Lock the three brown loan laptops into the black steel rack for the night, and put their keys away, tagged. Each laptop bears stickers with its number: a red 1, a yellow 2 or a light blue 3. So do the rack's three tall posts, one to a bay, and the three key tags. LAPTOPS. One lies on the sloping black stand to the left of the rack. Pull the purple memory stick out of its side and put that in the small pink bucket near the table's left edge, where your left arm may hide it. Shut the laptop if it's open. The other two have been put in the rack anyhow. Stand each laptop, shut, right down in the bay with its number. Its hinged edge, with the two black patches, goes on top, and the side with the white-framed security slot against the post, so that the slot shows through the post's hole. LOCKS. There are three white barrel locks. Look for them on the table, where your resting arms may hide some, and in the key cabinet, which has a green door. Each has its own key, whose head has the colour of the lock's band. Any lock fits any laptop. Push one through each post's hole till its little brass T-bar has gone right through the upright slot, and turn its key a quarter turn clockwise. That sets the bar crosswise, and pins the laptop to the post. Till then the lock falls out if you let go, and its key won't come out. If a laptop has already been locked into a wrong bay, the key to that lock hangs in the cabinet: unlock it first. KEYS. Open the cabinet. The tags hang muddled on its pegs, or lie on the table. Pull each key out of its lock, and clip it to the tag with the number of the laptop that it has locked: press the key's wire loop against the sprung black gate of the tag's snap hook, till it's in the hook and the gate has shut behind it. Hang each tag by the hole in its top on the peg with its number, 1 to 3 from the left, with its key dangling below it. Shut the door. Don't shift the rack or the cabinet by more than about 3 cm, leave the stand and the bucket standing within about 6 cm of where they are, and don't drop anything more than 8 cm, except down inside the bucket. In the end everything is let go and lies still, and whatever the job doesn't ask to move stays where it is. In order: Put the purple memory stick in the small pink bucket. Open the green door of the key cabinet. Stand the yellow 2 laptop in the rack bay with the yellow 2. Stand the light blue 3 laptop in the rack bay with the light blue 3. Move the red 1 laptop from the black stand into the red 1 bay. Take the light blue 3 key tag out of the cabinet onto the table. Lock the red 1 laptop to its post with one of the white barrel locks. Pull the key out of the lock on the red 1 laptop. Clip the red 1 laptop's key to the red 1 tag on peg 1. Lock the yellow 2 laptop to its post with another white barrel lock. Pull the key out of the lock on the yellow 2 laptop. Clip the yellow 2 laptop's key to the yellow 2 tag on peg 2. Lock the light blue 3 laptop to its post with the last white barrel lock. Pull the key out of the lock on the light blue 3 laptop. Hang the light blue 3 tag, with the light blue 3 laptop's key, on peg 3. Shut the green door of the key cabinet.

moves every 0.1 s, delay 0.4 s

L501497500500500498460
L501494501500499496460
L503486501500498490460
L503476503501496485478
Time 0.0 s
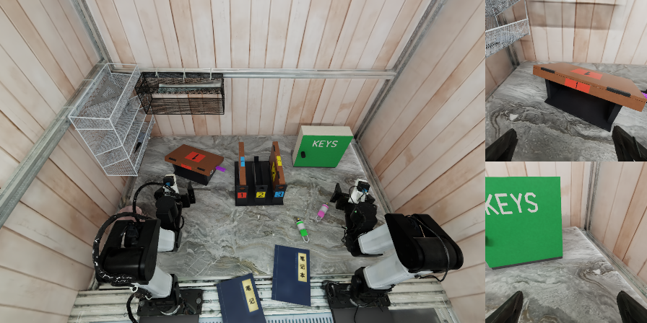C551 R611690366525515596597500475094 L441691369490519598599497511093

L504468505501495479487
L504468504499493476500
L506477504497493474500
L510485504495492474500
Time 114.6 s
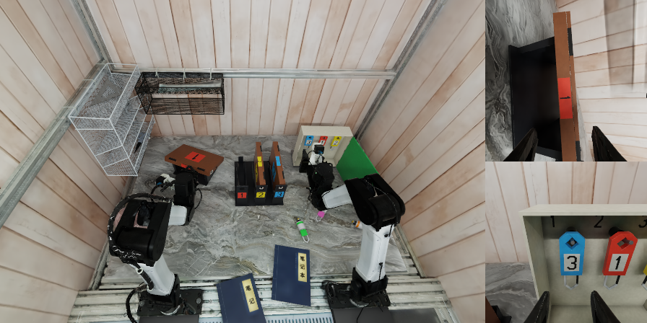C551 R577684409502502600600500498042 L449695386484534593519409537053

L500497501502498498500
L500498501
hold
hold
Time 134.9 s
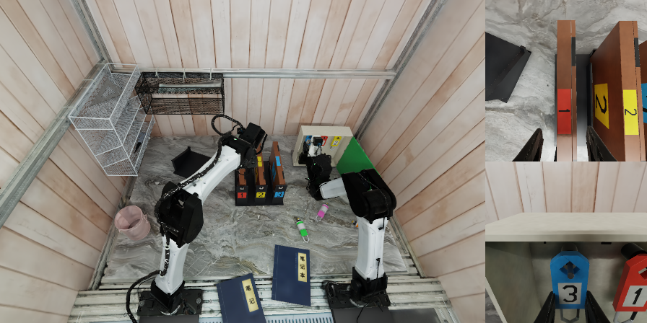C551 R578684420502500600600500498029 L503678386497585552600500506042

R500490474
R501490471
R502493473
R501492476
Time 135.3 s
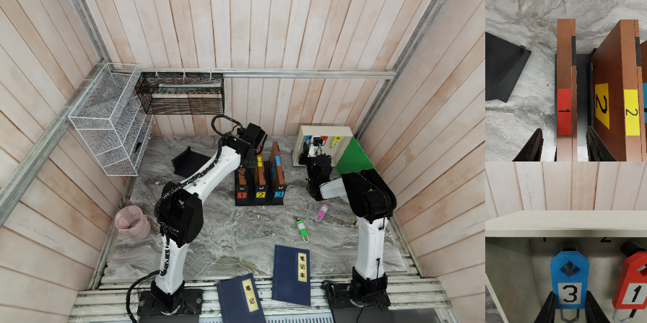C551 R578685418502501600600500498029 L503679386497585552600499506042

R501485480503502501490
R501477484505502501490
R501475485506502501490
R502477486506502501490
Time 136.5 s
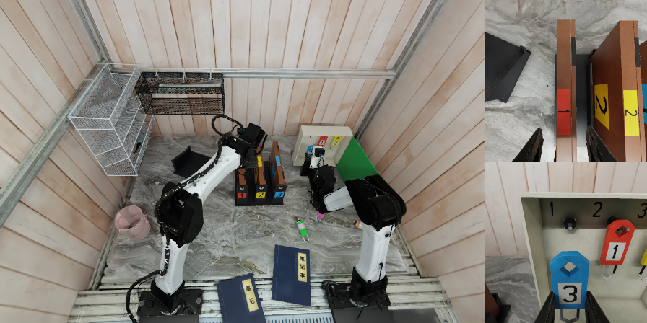C551 R578687406501505600600498499029 L504679386497585553600499506042

R501483495505501501490
R501489497504501501490
R501497498
R500503499
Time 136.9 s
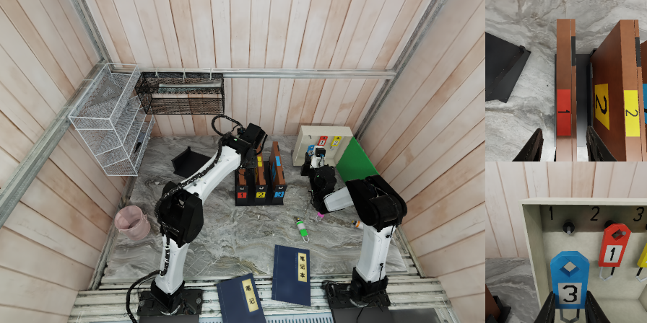C551 R578685405502503600600499498029 L504679386497585552600500506042

R499503500
R499502500
R500502500
R500502500
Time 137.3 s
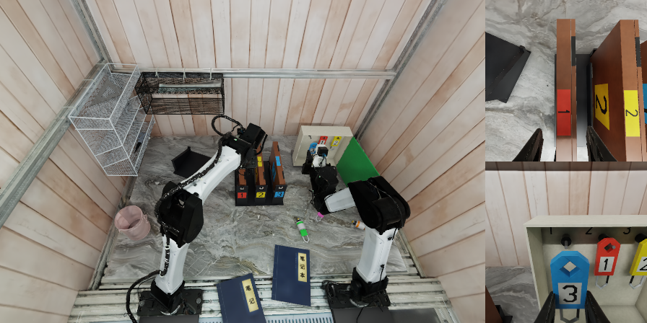C551 R579682404503499600600500497029 L504679386497585552600499506042

R500502500
R500502500
R500502500
R500502500
R500502500
R500502500
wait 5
R501503496496500500490 L497498497500502500486
R502505491493501501490 L495496493501503500486
R504509479486502502490 L488488483503507499492
R506510470482503504490 L483474475506510498500
R506512467479504506490 L476470466506514498500
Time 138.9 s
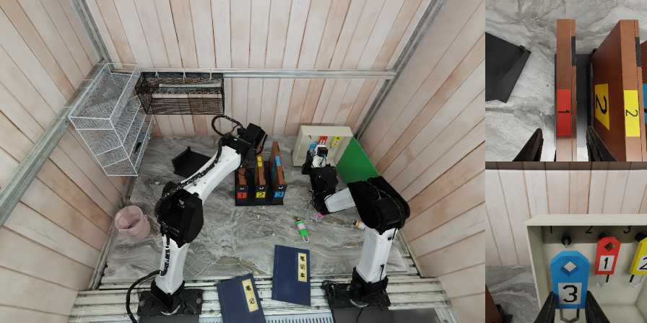C551 R579682404503500600600500497029 L503679386497585552600500506036

R507517468478505506490 L475466468508515497500
R507524471478505505490 L479465475510515496500
R508530471476505504490 L481468476511515496500
R508530470476505504490 L481473474511516496500
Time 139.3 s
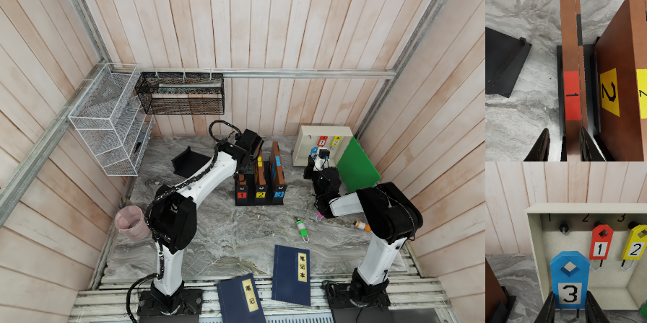C551 R580682396503512599600500497029 L499680377500586551600501499029

R508526471478505504490 L481477474511516497500
R508525468478505504490 L480479473511517496500
R509526466477505504490 L481480473512518496500
R508527465477505503490 L482484473511517496500
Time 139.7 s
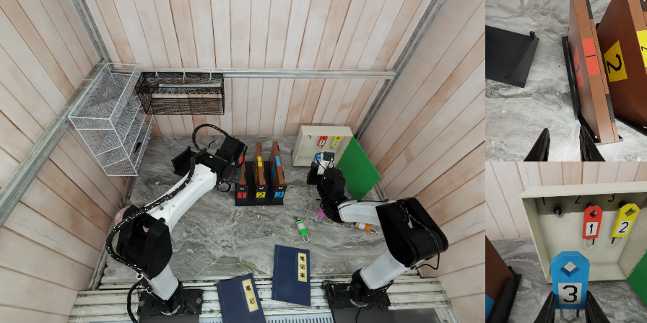C551 R581685388505530595600503494029 L490675367508583555599499487029

R508527464476505503490 L483487473512518497500
R508527463476505504490 L484490473512518497500
R507524464476505504490 L484493474511518497500
R507522461475505505490 L484495473511518497500
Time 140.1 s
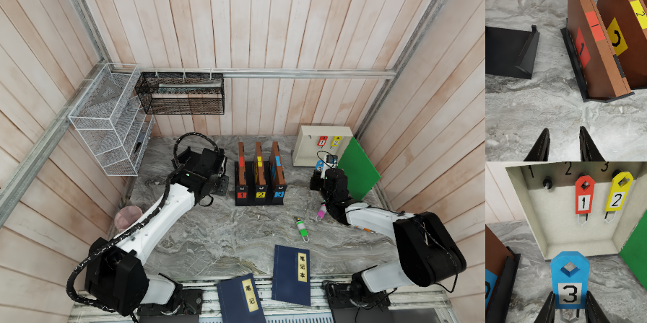C551 R583688380507545589599506490029 L481674356517580558597498474029

R508520457473505505490 L485497473512519497500
R508519454471506506490 L491498478511517498500
R508519450470506506490 L497495484510515498500
R509520448469507507490 L504491493508512498500
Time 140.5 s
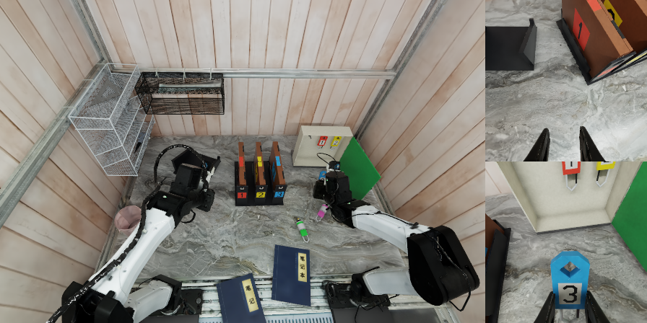C551 R586694369509563577599505485029 L472676346525576560593499462029

R511521445468507506490 L505490498506509498500
R510520444467507506490 L506490501505507498500
R509518443467506506490 L505490501505505499500
R508517442467506507490 L504490502505503499500
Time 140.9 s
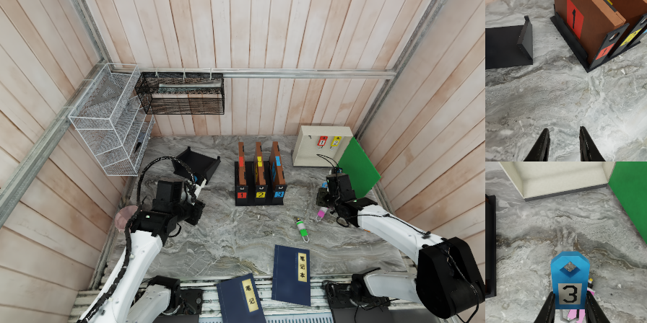C551 R588698358508580559598505480029 L468678339533573560588500453029

R508517441467506506490 L503490502505503499500
R507519444469506506490 L503491502504502499500
R505520449472505505490 L502491502504502499500
R503516460477504504490 L501494502503501499500
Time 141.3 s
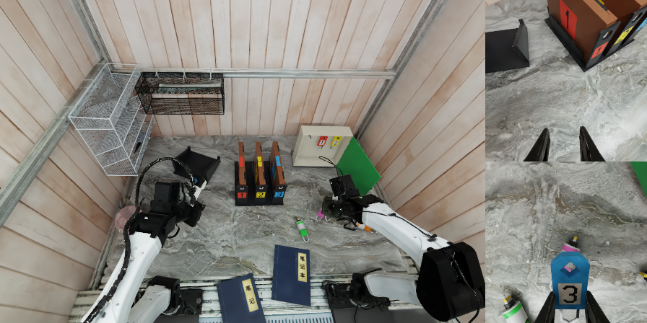C551 R591704344506593535596503474029 L469678339535572560586500450029

R502519468482503503490 L500495502
R501522473485502502490 L500497502
R502525475486502501490 L500498501
R501522480489502501490
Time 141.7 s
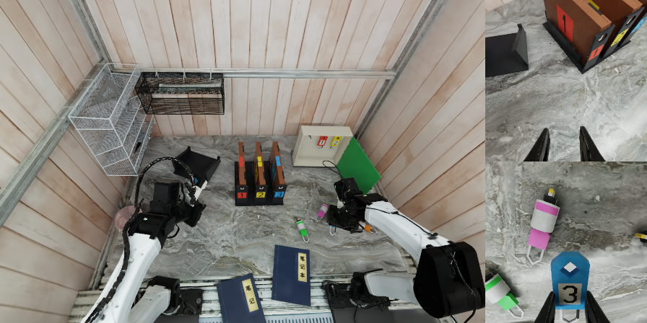C551 R593708334503599516595502469029 L469676339537570561585501448029

R501518485491502501490
R501515488493501500490
R501514488493501500490
R501515487493501500490
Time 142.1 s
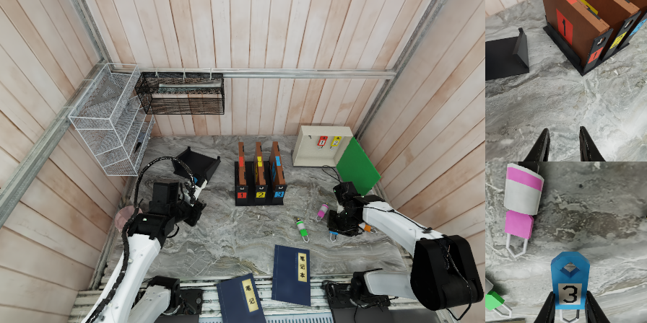C551 R594713329502600508595500468029 L469676339537569562585501447029

R501514487493501500490
R501513487492501500490
R501510487492501500490
R501508486492501500490
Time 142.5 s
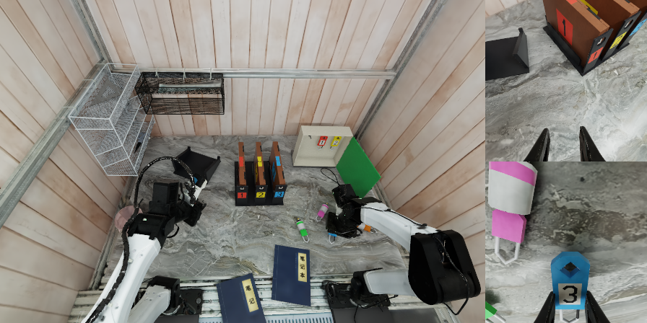C551 R594716330502600508595501468029 L469676339537569562585501447029

R501507485492501500490
R501506484492501500490
R501506484492501500490
R501506484492501500490
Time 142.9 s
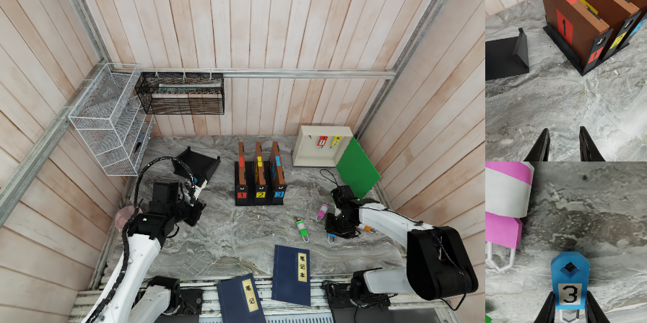C551 R594718330502600508595501468029 L469676339537569562585501447029

R501505485492501500518
R501504487494501500518
R501502491496501500516
R501501495
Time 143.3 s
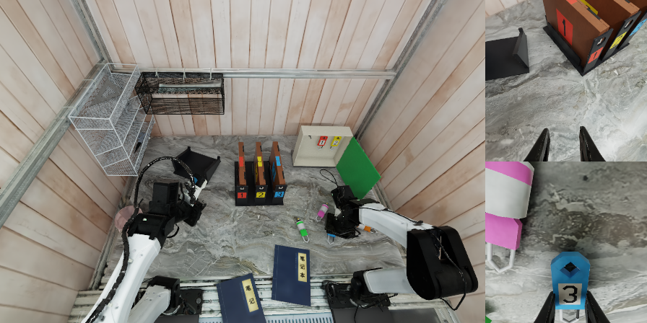C551 R594719330502600507595500468029 L469676339537569562585501447029

hold
hold
hold
hold
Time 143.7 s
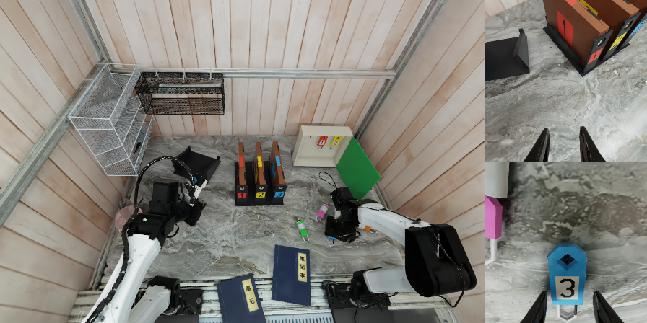C551 R594720326502600502595499468046 L469675339537569562585501447029

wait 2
R500494501
R500489501
R500477501
R500465505502499500500
R504459508504494501500
R507461506503490501500
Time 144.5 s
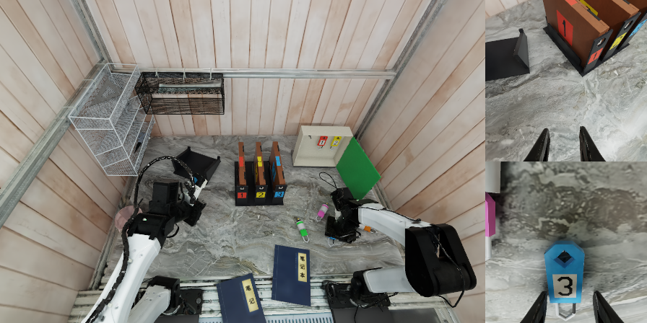C551 R594720325502600500594498467046 L469675339537569562585501447029

R512473502502484501500
R514483502502478501500
R517490504504473501500
R517491508506469501500
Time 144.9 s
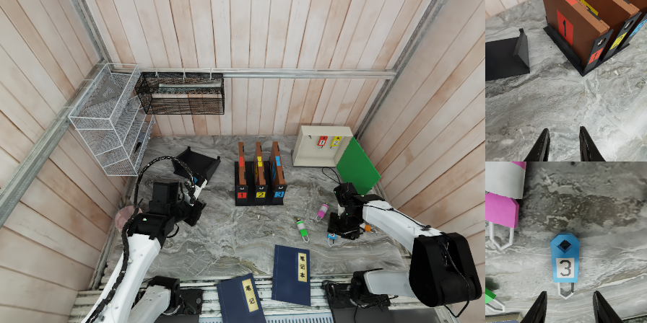C551 R595710327502600503595499468046 L469675339537569562585501448029

R517492510507467501500
R516493511508466501500
R516493513508466501500
R516493515509465502500
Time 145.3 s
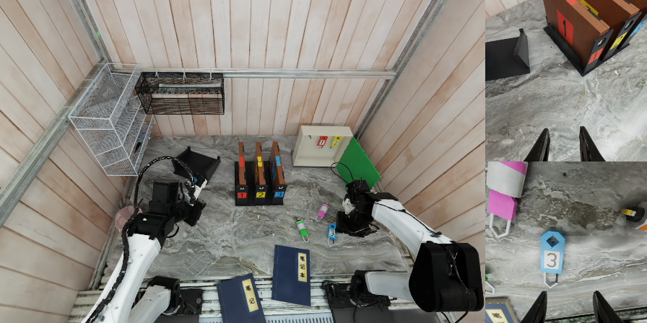C551 R601708326500600502599500484046 L469675339537569562585501448029

R517493516510465502500
R518493517510464502500
R517493518510465501500
R517493518510465501500
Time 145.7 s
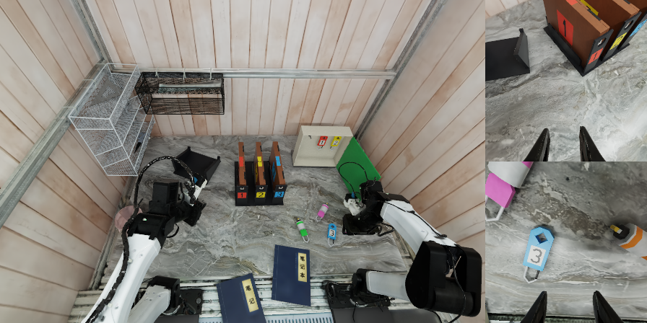C551 R607708327497600504599503511046 L469675339537569562585501448029

R517493518510465501500
R518494517509465502500
R518494516509465502500
R517494515509466502500
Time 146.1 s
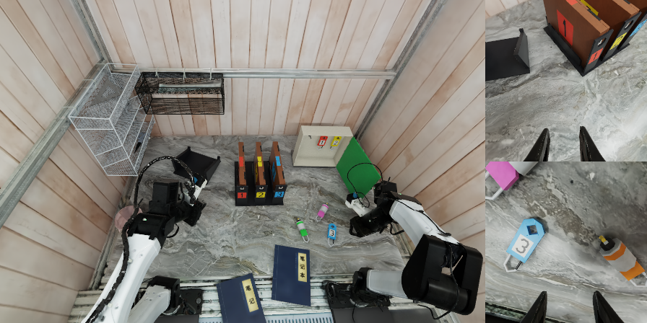C551 R613708329492599507593505537046 L469675339537569562585501448029

R515494513509468501500
R512494512508470501500
R509494510507474501500
R506494509505480502500
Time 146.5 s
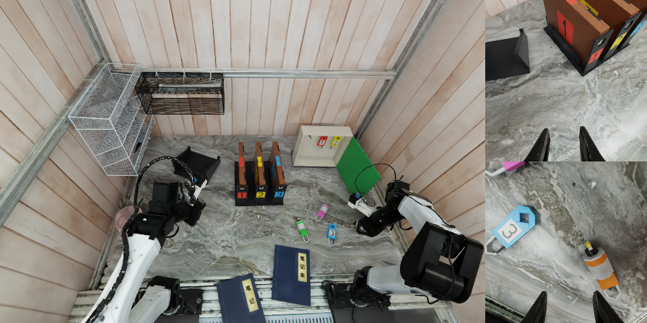C551 R620708331487599509579504561046 L469675339537569562585501448029

R505494507505483502500
R505494506504484502500
R505495506504484502500
R503495506503487502500
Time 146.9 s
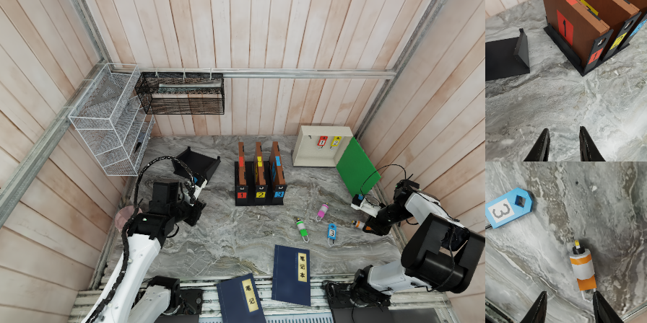C551 R624707334485598511564501577046 L469675339537569562585501448029

R502495505503488502500
R502495504503489502500
R501495504503491502500
R500495504502493502500
